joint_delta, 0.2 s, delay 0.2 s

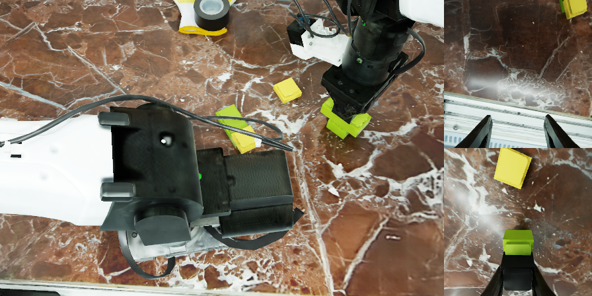R joints 25 107 77 -60 1 -26, 304 -161 64, 1 0 -100, 77 -63 1, 31. L joints -79 88 68 -67 -15 -91, 92 52 123, 26 3 -97, 21 -98 3, 54. Camera -116 -4 711, 47 3 -88, 5 -100 0

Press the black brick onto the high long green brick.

R500501478519501499487 L500500500500500500499
